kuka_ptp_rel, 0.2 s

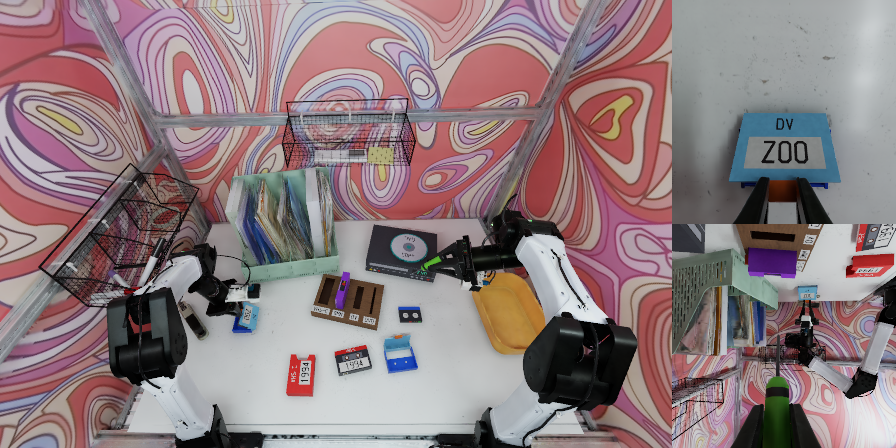R joints -10 98 91 -81 -63 92, 335 -211 268, 18 88 -43, -98 19 -2, 15. L joints 12 106 75 -63 17 101, 324 323 65, 0 -30 -95, -100 -3 1, 20. Camera -89 3 843, 70 3 -71, 1 -100 -3

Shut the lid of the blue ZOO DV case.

R: GRIP(0.0)
L: PTP_REL {A1 -1.09, A2 -0.44, A3 -1.42, A4 2.35, A5 -3.78, A6 -1.40}
L: GRIP(18.7)
